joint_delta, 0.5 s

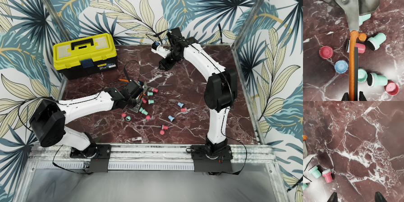R joints 24 114 105 -54 -15 -29, 432 -65 165, 28 42 -87, 83 -56 0, 43. L joints -49 82 50 -32 -10 -21, 236 78 84, 38 -20 -90, -45 -89 1, 11. Camera -159 -24 879, 46 2 -89, 1 -100 -2

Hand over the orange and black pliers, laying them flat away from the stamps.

R498507497489496489501 L498385406426369228489
